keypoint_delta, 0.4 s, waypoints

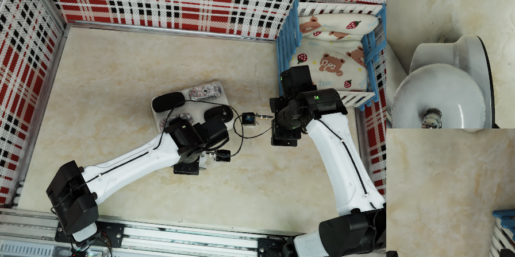R 249 745 281, -2 98 18, 2 -18 98, 76. L -4 805 201, -1 99 11, -7 11 -99, 57. Camera 919, 1 94 34, 100 -2 0

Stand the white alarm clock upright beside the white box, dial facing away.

R500501501499500494500499503 L506502500496503471504497529
